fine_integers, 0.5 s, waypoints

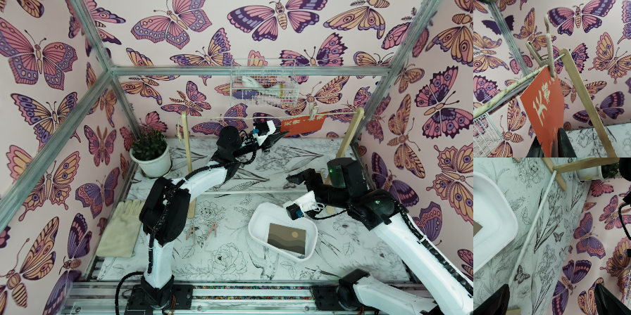R 253 -124 271, 52 58 -63, 53 35 77, 80. L 411 -96 379, 23 -94 27, -85 -32 -42, 11. Camera -117 57 865, 65 0 -76, 1 -100 0
25308,-12438,27122,11371,23765,12080,8001,41094,-9568,37937,9875,-12307,18753,1104

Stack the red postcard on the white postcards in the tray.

26816,-15484,35514,10394,22745,14013,7982,42180,-9762,36969,9931,-12510,18713,0
